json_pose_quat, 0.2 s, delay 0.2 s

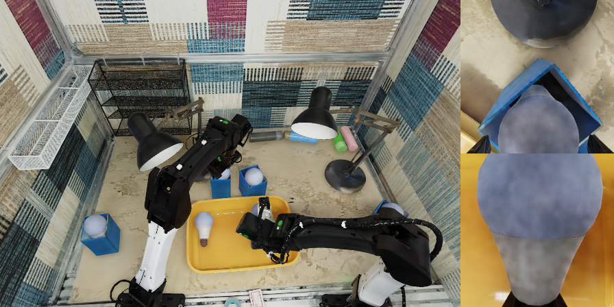R 201 -37 61, 49 3 -87, 8 -100 1, 24. L 404 107 149, 24 15 -96, 76 -64 9, 72. Camera -163 71 886, 65 0 -76, 1 -100 0
{"right": {"position": [0.201, -0.037, 0.061], "rotation": [0.006, -0.966, -0.038, -0.254], "gripper": 0.024}, "left": {"position": [0.404, 0.107, 0.149], "rotation": [0.015, -0.895, -0.422, -0.142], "gripper": 0.072}}

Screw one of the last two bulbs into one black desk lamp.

{"right": {"position": [0.198, -0.026, 0.086], "rotation": [0.040, -0.940, -0.194, -0.279], "gripper": 0.014}, "left": {"position": [0.357, 0.097, 0.204], "rotation": [-0.071, -0.877, -0.448, -0.156], "gripper": 0.071}}
